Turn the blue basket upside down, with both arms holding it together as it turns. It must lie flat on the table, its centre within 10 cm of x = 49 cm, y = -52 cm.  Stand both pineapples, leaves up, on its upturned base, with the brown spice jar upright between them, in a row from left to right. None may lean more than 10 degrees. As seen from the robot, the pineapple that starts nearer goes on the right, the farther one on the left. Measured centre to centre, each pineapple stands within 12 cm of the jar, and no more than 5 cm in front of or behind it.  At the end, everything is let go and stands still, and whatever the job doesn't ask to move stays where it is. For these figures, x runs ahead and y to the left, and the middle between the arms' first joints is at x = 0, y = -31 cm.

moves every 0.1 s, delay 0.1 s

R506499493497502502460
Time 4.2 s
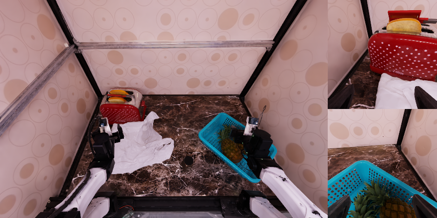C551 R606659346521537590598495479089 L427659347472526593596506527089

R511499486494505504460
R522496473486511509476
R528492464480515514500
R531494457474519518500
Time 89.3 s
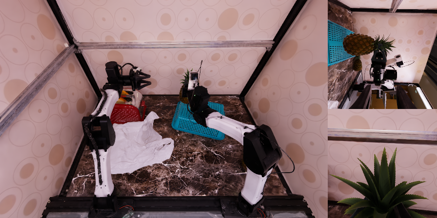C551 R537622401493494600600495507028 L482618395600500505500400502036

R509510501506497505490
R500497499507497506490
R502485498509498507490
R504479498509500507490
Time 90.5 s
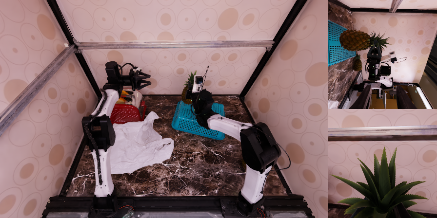C551 R541626402490488599600499510028 L482618395600500505500400502036

R502499500
R502499500
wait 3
R501503500
R502507500
R503516499
R504523500
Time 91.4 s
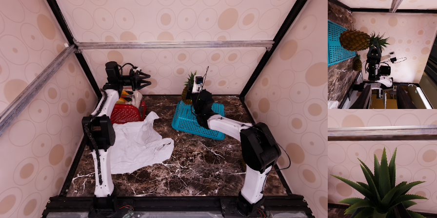C551 R541627402490488599600499510028 L482618395600500505500400502036

R503524501
R502524502
R500521502
R499518502
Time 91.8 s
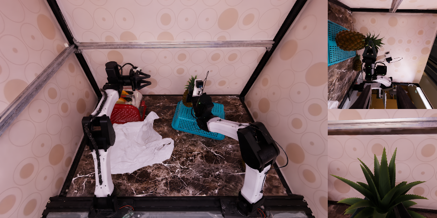C551 R542633401491489599600499509028 L482618395600500505500400502036

R499512502
R499508502
R499507502500500500539
R499508502500499500539
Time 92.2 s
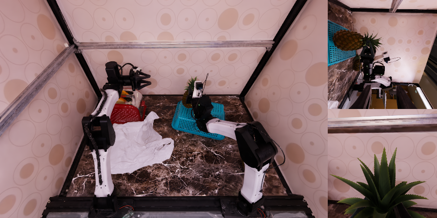C551 R543635401491488599600500509031 L482618395600500505500400502036

R499509502499500500532
R499512502
R498513502497499499500
R498510501
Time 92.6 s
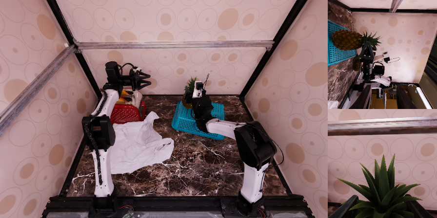C551 R543635401491486599600500509066 L482618395600500505500400502036

R499506500
R499504500
R499502500
R499502500
